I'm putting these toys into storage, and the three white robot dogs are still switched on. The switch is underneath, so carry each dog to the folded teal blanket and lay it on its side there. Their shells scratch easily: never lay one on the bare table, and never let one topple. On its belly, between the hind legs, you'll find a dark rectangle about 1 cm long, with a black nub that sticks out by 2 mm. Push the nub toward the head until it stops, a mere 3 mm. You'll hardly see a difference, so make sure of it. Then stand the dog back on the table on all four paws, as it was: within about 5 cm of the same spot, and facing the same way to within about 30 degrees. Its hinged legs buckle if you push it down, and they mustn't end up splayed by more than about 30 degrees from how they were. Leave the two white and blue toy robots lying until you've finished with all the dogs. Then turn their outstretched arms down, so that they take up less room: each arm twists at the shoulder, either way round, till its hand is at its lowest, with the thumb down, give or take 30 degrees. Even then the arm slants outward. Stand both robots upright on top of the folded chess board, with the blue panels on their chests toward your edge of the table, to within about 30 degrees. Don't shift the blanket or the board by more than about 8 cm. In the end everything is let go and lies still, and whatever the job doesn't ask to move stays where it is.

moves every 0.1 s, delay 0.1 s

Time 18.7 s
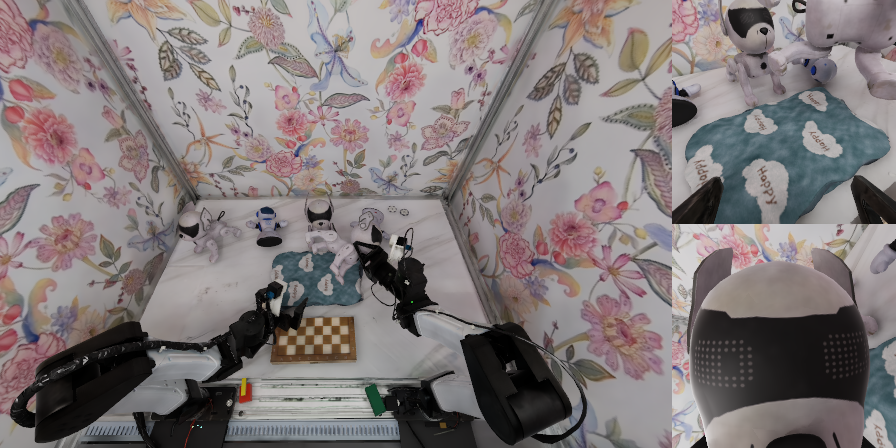C550 R523651356441508581529595511059 L468676331545530584588500453096

R559467515528507475490 L500503500
R557465519530507473490
R555461523531506471490
R554461528532505469490
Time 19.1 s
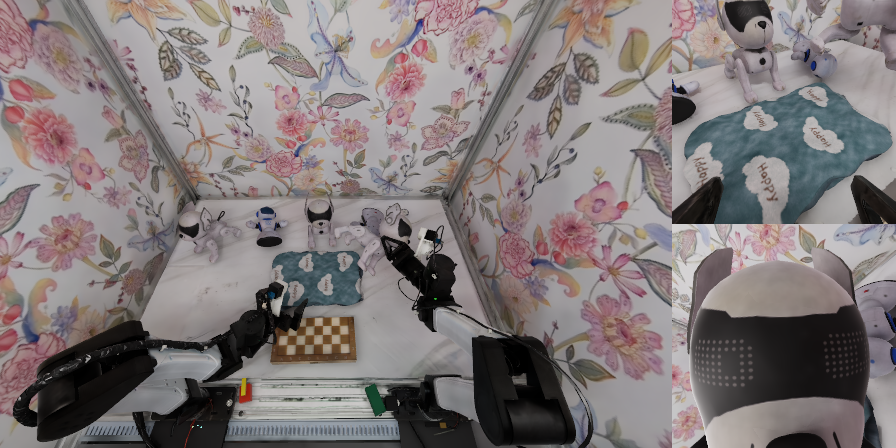C550 R544651361452508587553582522059 L468677331545531584588501452096

R553461530533504466490
R552465530532502464490
R552470530531501462490
R552477530529499461490
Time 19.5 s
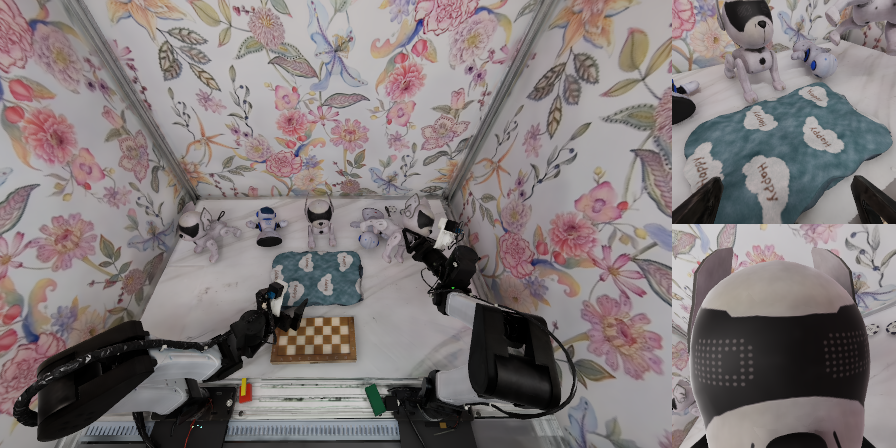C550 R560650370458505590573561531059 L468677331545531584588501452096

R552482530527498460490
R552490530525497461490
R551496530523497462490
R546506527520497469490
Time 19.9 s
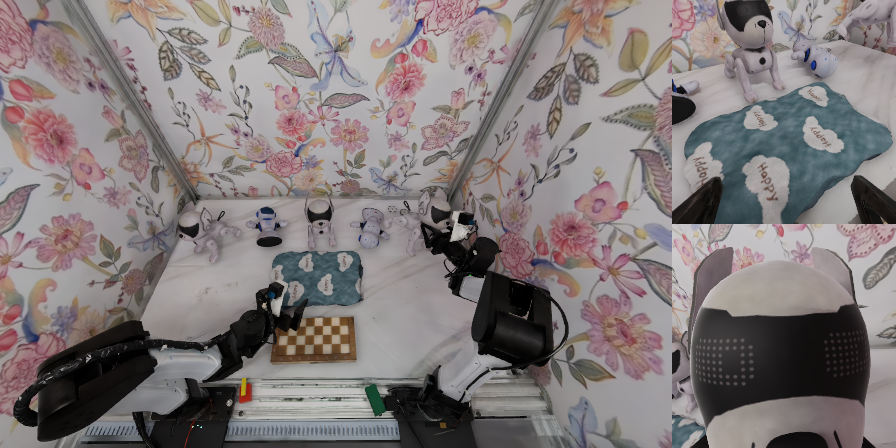C550 R578653380459504591588528539059 L468677331545531584588501452096

R541514524516497476490
R527516516512498485490
R517514511509499491490
R507506506508499495490
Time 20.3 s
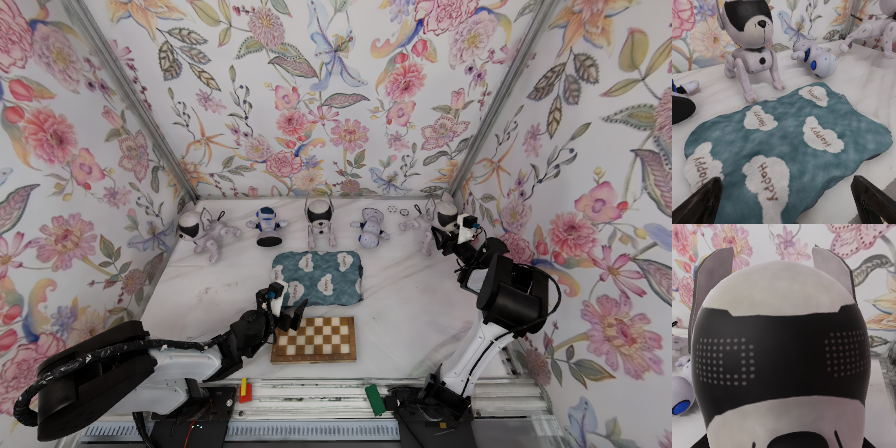C550 R591667386459506591591509541059 L468677331545531584588501452096

R505499506509499496490
R505493506508500496490
R505493505506500497490
R505491504504501499490
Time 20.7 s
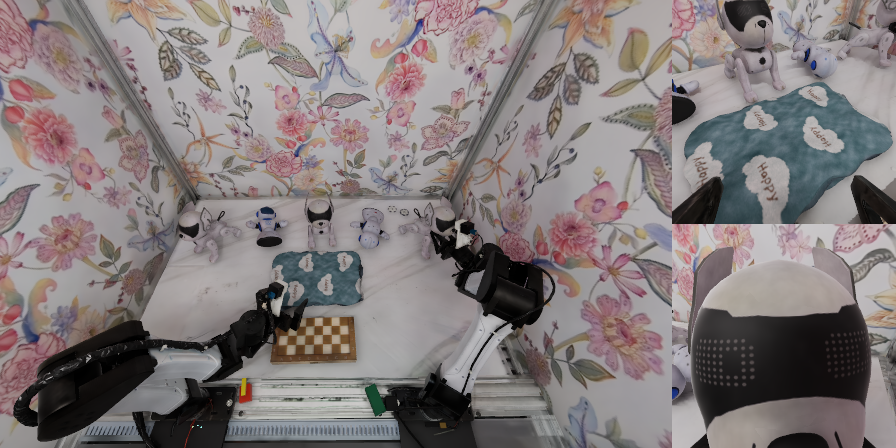C550 R591670386458503591591504542059 L468677331545531584588501452096

R505491504504501499490
R505490505503501499490
R505490504503501499490
R505490504
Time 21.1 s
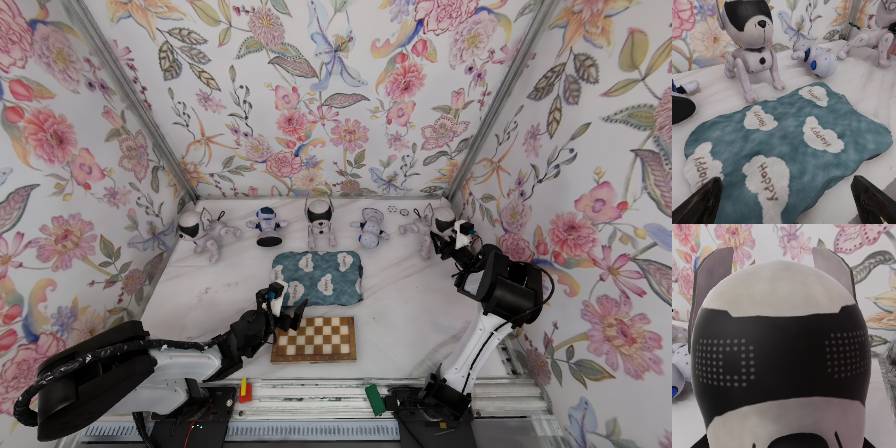C550 R591670386457502590590503542059 L468677331545531584588501452096

R506490504
R505490504
R504491504
R502494502
